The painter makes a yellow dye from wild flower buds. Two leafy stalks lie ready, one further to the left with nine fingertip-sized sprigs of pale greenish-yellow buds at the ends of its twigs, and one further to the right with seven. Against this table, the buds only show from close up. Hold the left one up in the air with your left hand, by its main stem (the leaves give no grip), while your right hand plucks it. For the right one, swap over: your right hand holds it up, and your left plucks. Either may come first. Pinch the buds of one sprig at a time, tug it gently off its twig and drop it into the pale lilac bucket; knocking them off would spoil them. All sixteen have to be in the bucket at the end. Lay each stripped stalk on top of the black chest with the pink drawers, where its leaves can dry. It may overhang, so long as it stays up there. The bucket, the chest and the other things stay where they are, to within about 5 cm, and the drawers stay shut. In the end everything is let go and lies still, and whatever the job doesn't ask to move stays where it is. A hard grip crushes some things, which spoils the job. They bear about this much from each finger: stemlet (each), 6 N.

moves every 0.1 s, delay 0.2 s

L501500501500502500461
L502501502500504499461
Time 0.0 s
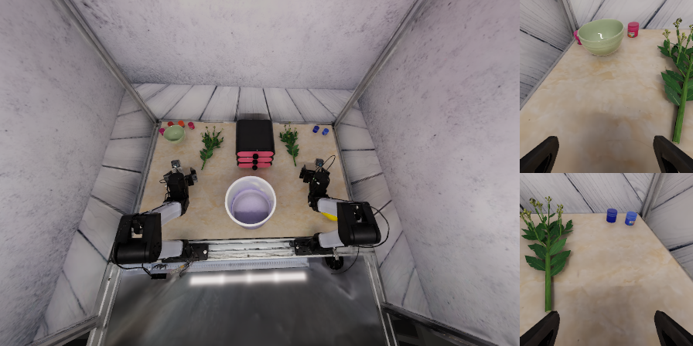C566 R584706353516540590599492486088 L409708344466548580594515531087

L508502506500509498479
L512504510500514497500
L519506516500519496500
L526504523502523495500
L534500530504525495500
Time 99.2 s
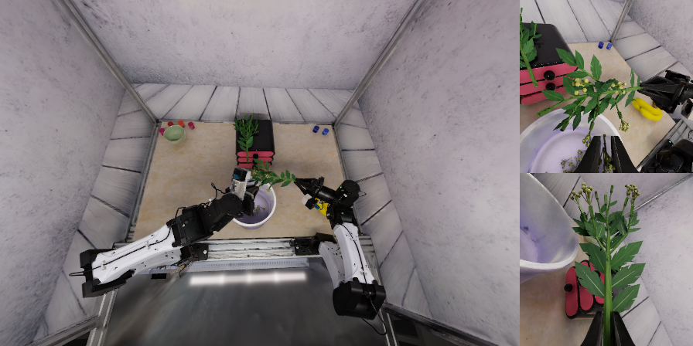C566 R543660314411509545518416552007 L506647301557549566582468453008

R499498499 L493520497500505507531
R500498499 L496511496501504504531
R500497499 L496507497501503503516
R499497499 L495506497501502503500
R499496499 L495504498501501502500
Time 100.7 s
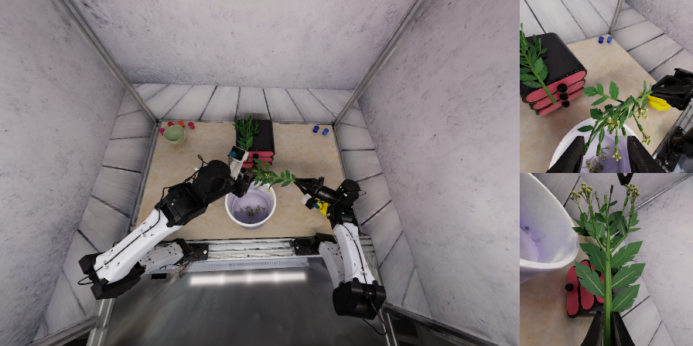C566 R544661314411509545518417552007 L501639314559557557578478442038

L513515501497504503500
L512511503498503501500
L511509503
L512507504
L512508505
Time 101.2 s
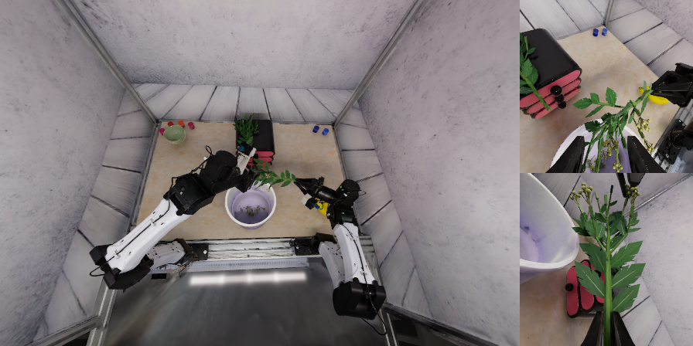C566 R544661314411509545518417552007 L504643315559562551576479438038

L513509505
L513509505
L511506504
L509504503
L508503502
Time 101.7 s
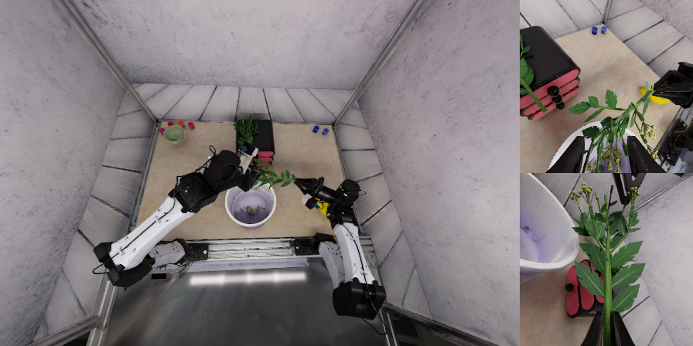C566 R544661314411509545518417552007 L506645317560562551575478438038

L508503501
L507503501
L507503501
L506503501
L504503500
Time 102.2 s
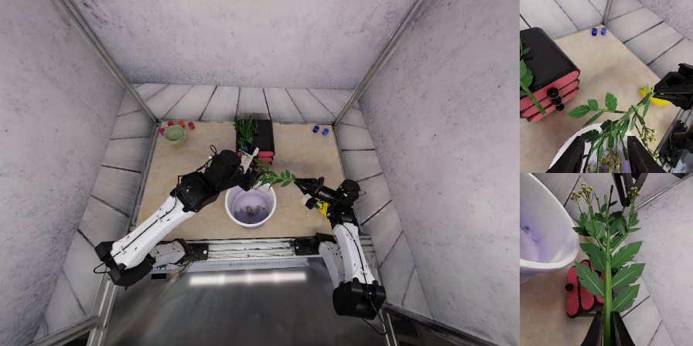C566 R544661314411509545518417552007 L507645317560562551575478438038

L503501499
L502500499
hold
hold
hold
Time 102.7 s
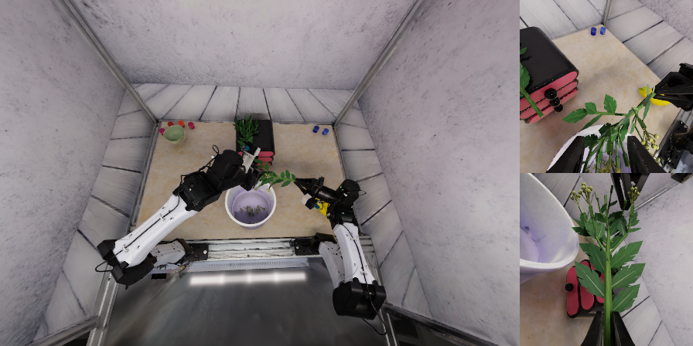C566 R544661314411509545518417552007 L508646318560562550575478437038

hold
L500500500500500500470
L500499500500500500470
L500499500500500500484
L499499500
hold
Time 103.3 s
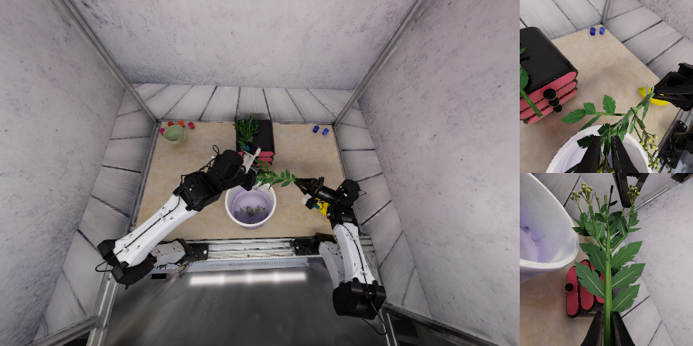C566 R544661314411509545517417552007 L508646318561562550575478437008

hold
L496495499
L492490497
L486481493501499499500
L480472490
L476472483502499497500
L473473478503498496500
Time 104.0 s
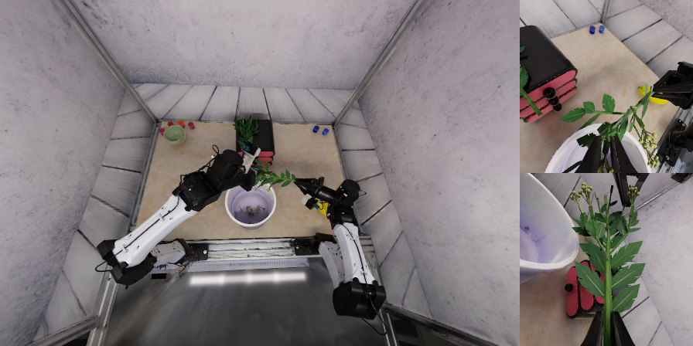C566 R543660314411509544517416552007 L508645317560563549574478437007

L477492473503498495500
L484515471502498496500
L492531474501498497500
L497532479502497496500
L498525482504495494500
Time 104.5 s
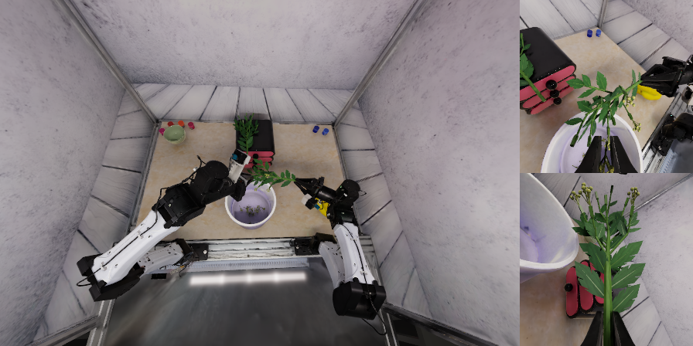C566 R543660314411509545517416552007 L501643306563559550573476436007

L497513487505495493500
L497504492505495492500
L497499497505494492500
L498497500504495494534
L498495502503496496534
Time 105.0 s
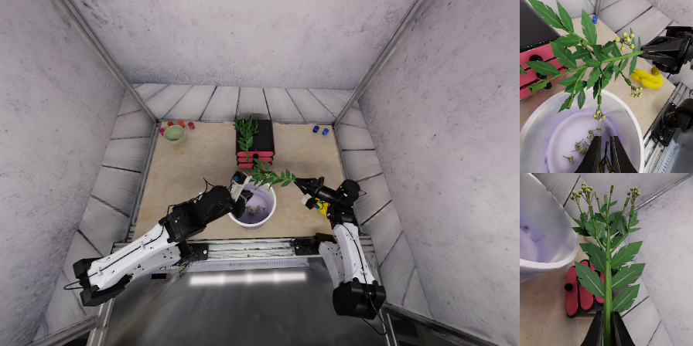C566 R544660314411509545517416552007 L501656298564558550572475436007

L497492505503496497518
L496494504502497498500
L496495503502497498500
L496496502502497498500
L496496502501496497500
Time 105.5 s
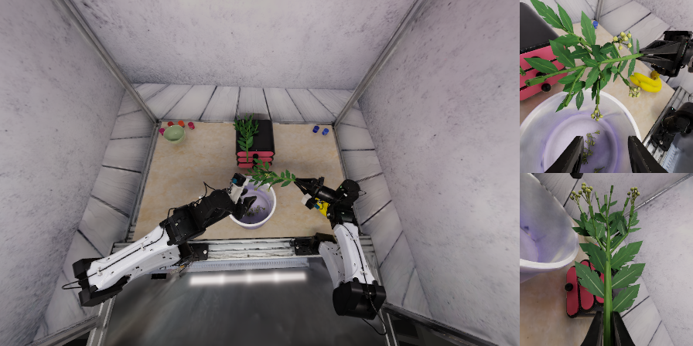C566 R544661314411509545518417552007 L502656297565555552573475436040

L497498501499496495500
L498502501495494491500
L499505502492492487500
L500505502490490483500
L501503503489488480500
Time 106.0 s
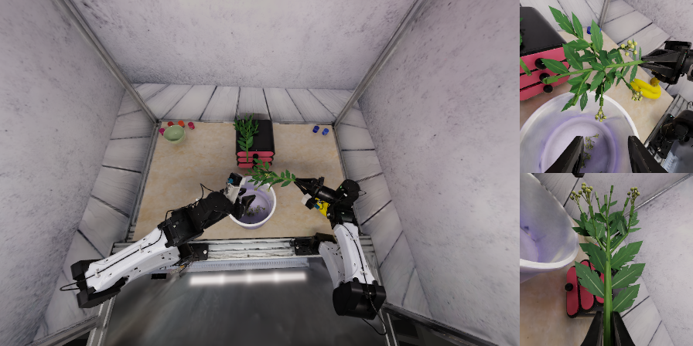C566 R544661314411509545518417552007 L501656298565552555575470441040

L504502504489487478500
L508503505489487477500
L514504511492491483500
L517503514495494489500
L519502516498497494500
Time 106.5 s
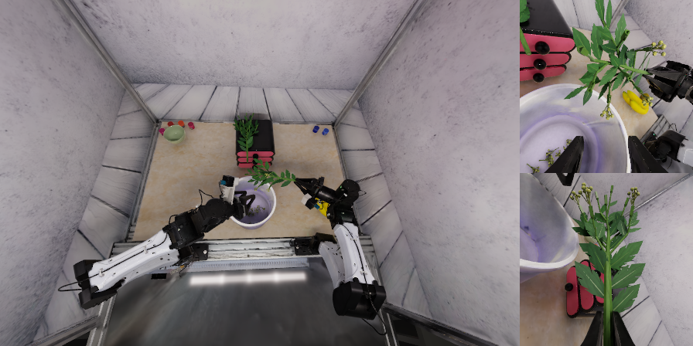C566 R544661314411509545518417552007 L501660298567544559573447457040

L517504513499499497500
L513501512
L509498509
L508497509
L508497509
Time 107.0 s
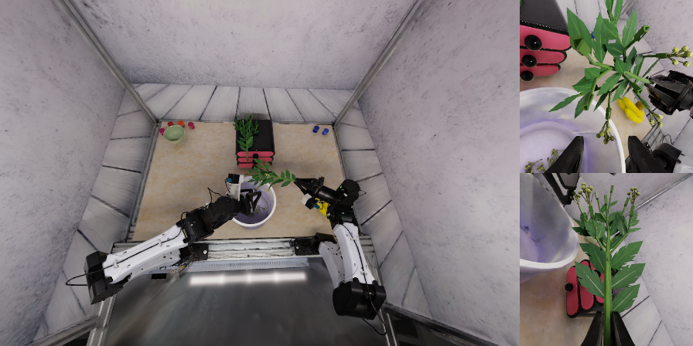C566 R544661314411509545518417552007 L507663302568542560571441461040

L509498509
L510498509
L509496508
L507493507
L505491505
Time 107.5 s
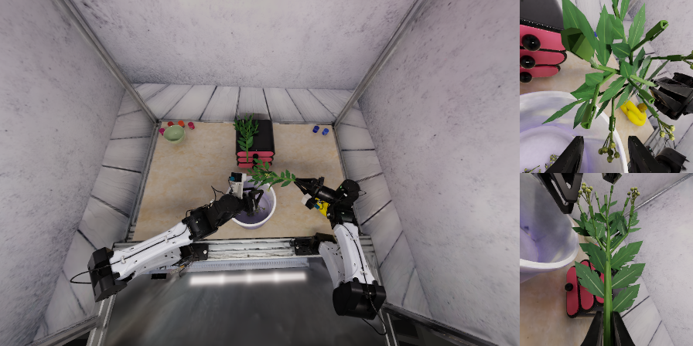C566 R544661314411509545518417552007 L509665305567543560571441462040

L505490504
L504491503
L504492503
L503494502
L502497501
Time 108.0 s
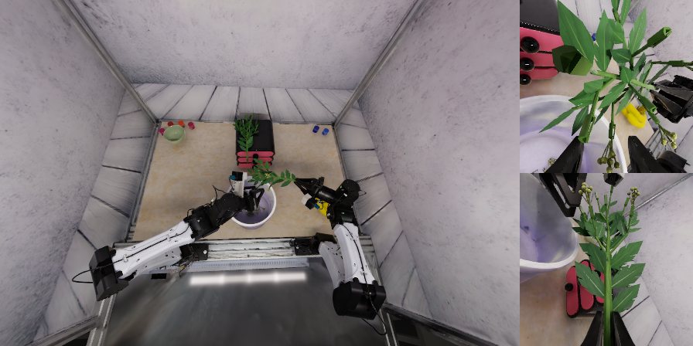C566 R544661314411509545518417552007 L510664306567542561571441462040

hold
hold
hold
hold
L500500500501500500469
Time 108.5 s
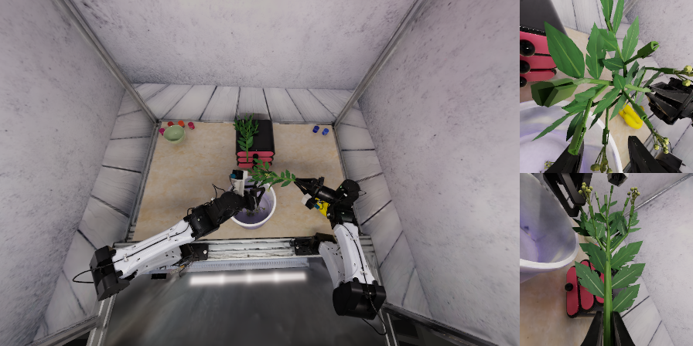C566 R544661314411509545518417552007 L511663306569541560570440461040

L500501500501500500469
L500501500501500500483
hold
hold
hold
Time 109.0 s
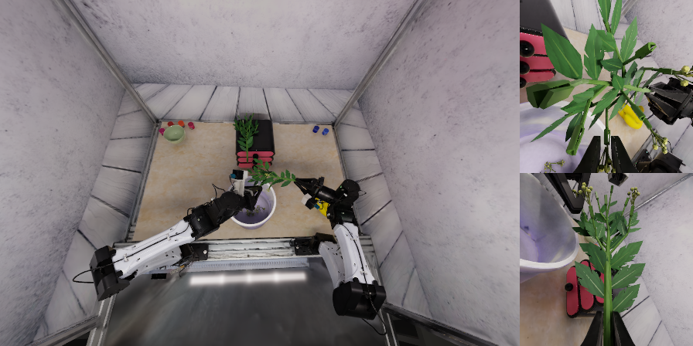C566 R544661314411509545518417552007 L511663306569541560570440461008

L500502500
L496502496500500501500
L492501492501500502500
L483498485502500504500
L475496479503500506500
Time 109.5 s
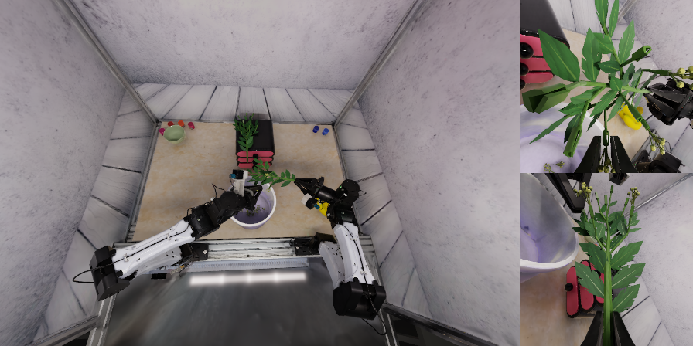C566 R544661314411509545517417552007 L511662307569540561569440460007

L473497477505501509500
R501500502 L473501478506501512500
L479509485508501517500
L483514490510501521500
L487515494511500522500
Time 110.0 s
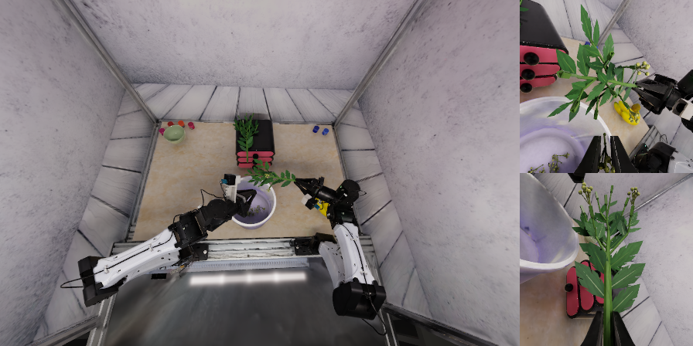C566 R543660314411509545517416552008 L504656300569537562570445454007

L489509496511501521500
L491503498510500516500
L492499500508500512500
L494499500505499508533
L495500500503499506533
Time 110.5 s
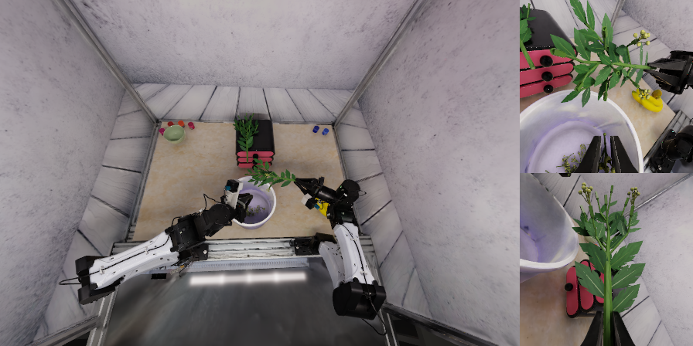C566 R544660314411509545518416552007 L501659297563544564578466447007

L497499499502499503518
L497498499
L498498499
L498498499
L502495498499497501500
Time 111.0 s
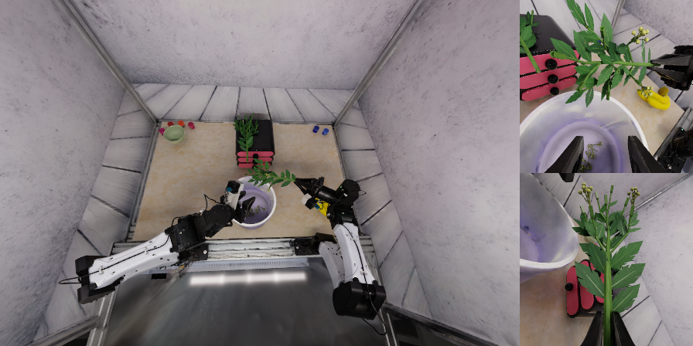C566 R544661314411509545518417552007 L500660298561545566579473446040

L507494497498496500500
L519489493495491500500
L526487491492487499500
L521490493492487499500
L518495506492485499500
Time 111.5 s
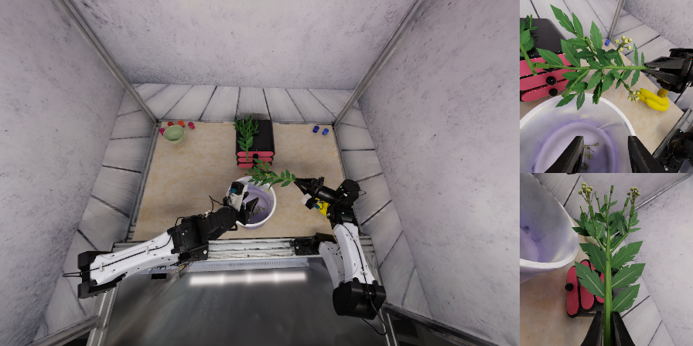C566 R544661314411509545518417552007 L503657296559546567581474447040

L516501516493485500500
L517501518494487500500
L514509518495492500500
L507511518497494499500
L505511519498496499500
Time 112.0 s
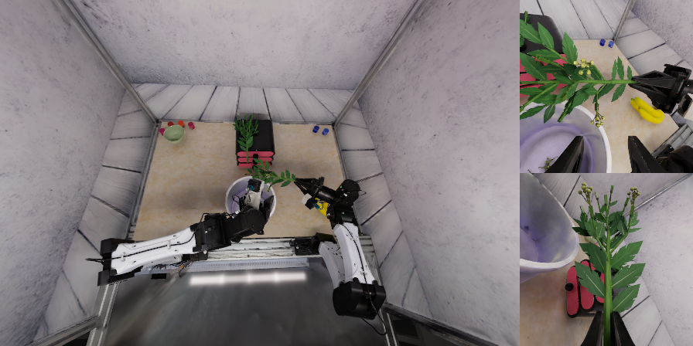C566 R544661314411509545518417552007 L517652297551550570586470459040

L508508517498497498500
L509507514498499498500
L509505510498500497500
L508502509499500497500
L509502509499501497500
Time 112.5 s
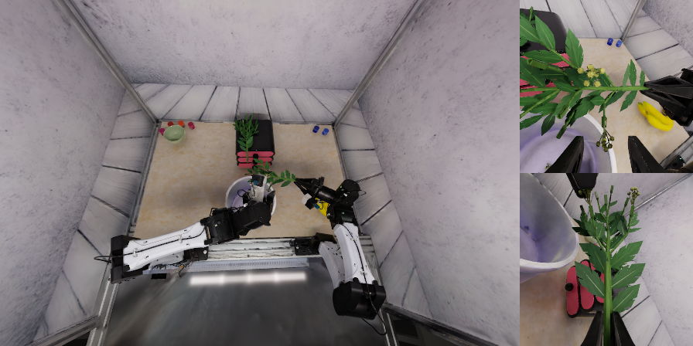C566 R544661314411509545518417552007 L518656302546552572589471464040

L509504510
L509504510
L507503507
L506501505
L504500504
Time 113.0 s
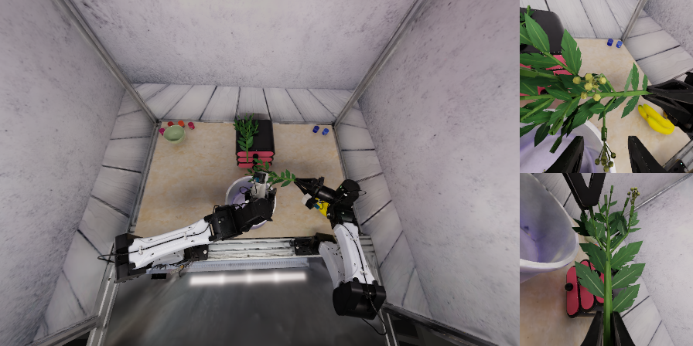C566 R544660314411509545518417552007 L519657305546552572589471464040

L504500504
L503500504
L503501504
L503501503
L503501501
